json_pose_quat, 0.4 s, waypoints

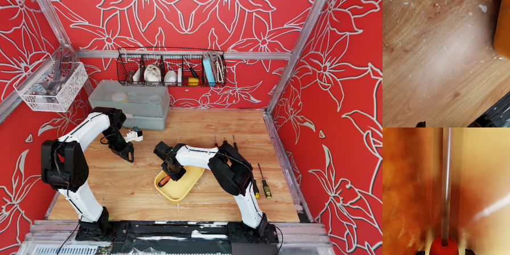R 254 43 22, 15 17 -98, -64 -74 -22, 31. L 272 234 135, -21 -27 -94, -55 -76 34, 35. Camera -158 -47 850, 66 0 -75, 1 -100 1
{"right": {"position": [0.254, 0.043, 0.022], "rotation": [0.104, -0.932, 0.346, -0.040], "gripper": 0.031}, "left": {"position": [0.272, 0.234, 0.135], "rotation": [0.164, 0.936, -0.304, -0.060], "gripper": 0.035}}

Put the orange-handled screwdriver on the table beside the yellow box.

{"right": {"position": [0.253, 0.042, 0.019], "rotation": [0.101, -0.932, 0.346, -0.040], "gripper": 0.026}, "left": {"rotation": [0.164, 0.936, -0.304, -0.061]}}
